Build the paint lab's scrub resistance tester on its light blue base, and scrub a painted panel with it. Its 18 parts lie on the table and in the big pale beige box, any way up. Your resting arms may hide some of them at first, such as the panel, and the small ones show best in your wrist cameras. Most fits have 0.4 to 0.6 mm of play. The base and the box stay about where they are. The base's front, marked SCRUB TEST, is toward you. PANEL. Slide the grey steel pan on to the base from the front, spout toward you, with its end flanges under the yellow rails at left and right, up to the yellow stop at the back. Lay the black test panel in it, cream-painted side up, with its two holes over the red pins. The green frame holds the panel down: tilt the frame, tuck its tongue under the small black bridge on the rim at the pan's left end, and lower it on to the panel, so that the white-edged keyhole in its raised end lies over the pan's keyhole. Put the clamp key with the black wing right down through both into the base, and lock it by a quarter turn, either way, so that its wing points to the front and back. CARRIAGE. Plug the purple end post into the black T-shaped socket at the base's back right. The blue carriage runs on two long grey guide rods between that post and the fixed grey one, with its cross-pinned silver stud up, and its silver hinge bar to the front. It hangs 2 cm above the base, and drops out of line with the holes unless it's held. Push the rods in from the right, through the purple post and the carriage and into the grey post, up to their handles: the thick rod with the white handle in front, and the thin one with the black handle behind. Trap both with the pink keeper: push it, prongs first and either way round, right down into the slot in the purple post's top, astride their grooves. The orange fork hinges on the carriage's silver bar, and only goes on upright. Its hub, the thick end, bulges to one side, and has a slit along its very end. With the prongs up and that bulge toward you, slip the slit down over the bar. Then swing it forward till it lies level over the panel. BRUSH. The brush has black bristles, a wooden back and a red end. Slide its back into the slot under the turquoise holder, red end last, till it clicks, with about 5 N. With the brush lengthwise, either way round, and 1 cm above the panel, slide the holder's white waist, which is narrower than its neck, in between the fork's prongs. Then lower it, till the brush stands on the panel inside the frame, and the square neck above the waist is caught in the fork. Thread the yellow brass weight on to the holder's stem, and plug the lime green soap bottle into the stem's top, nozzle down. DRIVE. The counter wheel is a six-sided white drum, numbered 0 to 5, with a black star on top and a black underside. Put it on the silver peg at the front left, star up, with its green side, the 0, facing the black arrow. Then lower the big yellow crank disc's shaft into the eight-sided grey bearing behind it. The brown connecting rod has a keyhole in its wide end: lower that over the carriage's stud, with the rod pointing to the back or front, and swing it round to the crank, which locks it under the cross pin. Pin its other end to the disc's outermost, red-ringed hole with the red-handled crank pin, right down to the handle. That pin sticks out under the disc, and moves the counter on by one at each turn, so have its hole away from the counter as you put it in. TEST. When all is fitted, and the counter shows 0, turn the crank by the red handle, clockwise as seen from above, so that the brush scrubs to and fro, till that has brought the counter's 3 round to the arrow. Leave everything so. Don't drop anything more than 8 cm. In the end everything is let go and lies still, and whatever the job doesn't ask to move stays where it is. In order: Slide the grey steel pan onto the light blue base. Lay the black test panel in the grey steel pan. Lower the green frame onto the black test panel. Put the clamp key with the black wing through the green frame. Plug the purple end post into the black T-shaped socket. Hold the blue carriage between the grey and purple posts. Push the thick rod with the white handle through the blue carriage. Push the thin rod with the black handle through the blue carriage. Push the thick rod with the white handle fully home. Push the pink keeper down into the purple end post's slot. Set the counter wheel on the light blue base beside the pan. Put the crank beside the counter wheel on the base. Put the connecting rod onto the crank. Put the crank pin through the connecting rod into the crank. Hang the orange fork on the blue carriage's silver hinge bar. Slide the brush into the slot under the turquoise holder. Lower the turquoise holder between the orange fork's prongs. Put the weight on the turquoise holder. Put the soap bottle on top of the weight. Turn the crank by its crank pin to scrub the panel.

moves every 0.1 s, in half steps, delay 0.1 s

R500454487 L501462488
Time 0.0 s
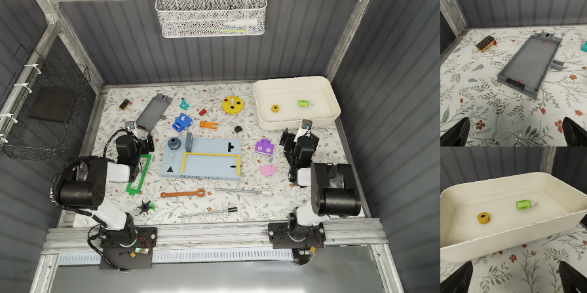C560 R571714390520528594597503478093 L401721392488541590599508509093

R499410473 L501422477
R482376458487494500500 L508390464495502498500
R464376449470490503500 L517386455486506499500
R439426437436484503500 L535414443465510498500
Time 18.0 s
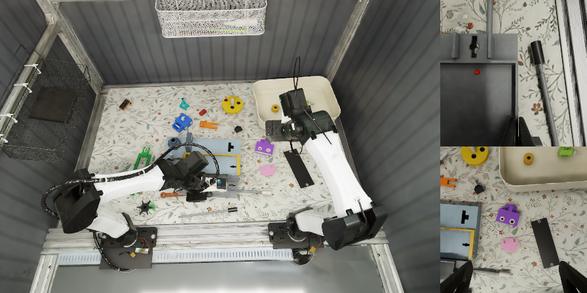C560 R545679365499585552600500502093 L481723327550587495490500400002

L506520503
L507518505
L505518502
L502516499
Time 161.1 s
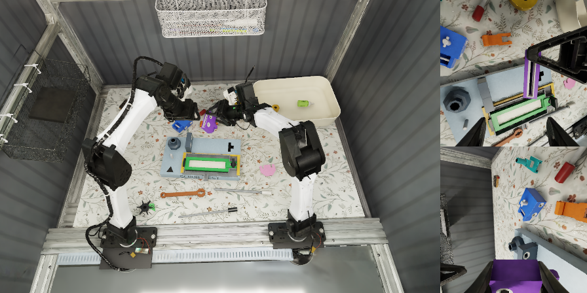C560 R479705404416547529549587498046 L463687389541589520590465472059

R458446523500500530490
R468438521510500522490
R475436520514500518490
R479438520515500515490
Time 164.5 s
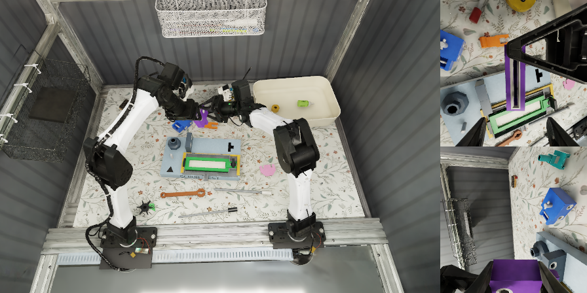C560 R472699407410535528535594495046 L465688390541589521589465471059

L514546513
L509538513
L508532511
L506530511
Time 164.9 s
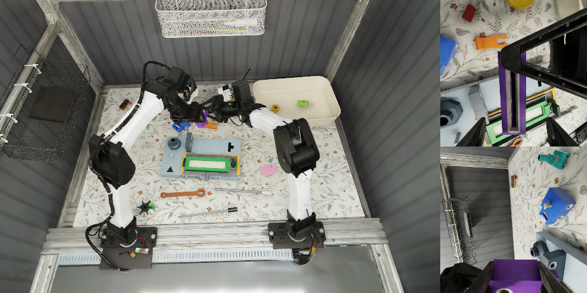C560 R472699407410535528535594495046 L467693391542589520589465470059

L505532509
L504528507
L503528505
L503528505
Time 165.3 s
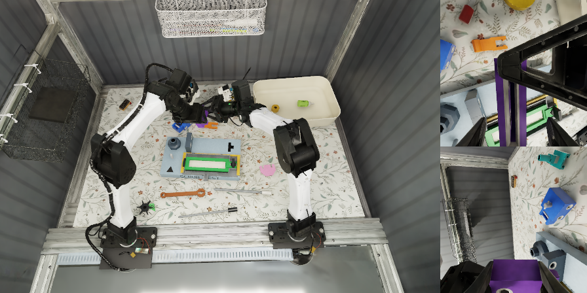C560 R472699407410535528535594495046 L469695392542588520589465470059

L498526505500496504500
L497524504500496504500
L495520503500496504500
L494518501500496504500
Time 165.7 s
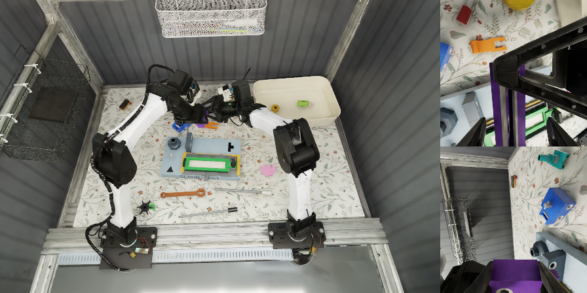C560 R472699407410535528535594495046 L470697392542588521589465470059

L492516502497496504500
L494514501497496504500
L494512501
L496510500499496503460
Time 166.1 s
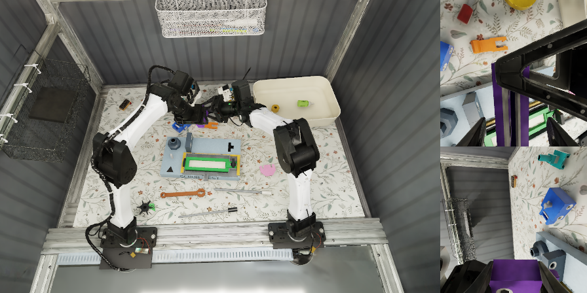C560 R472699407410535528535594495046 L469698393541589521589465471059

L496506500499498503460
L498502501500498500460
L498498501500500500478
L500498500500500500478
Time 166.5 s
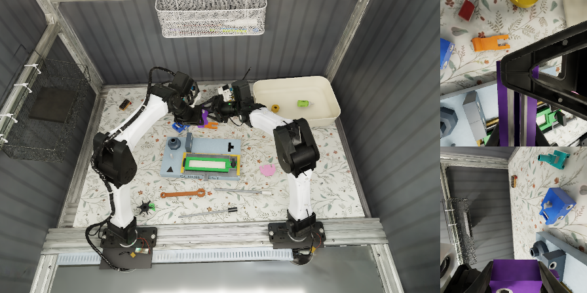C560 R472699407411535528535594495046 L469699392541589520590466472022

L500498500502500499479
hold
hold
hold
hold
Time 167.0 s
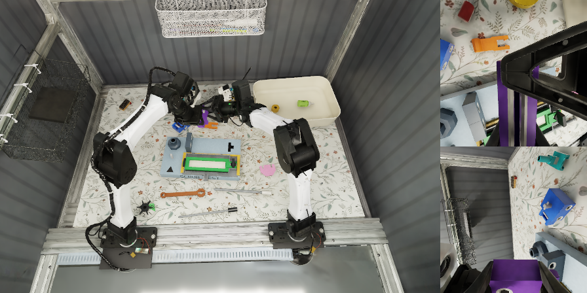C560 R473699407411535528535593496046 L469699393541589521589465472022

hold
L497496499
L497496499
L497496499
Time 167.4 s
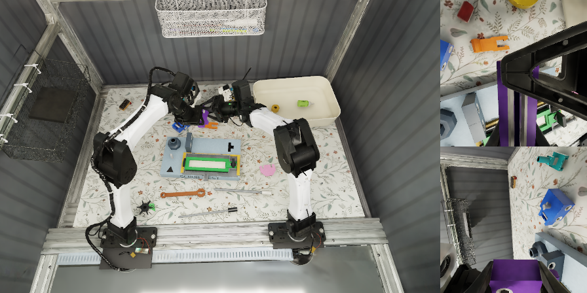C560 R473699407411535528535593496046 L469699393541589521589465472022

L499496498
L499496498
L499496498
L497496499
L497496499
L497496499
L499496498
L499496498
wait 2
R500500500498500501528
R500500500500500500528
R498500501500500500525
L505496502
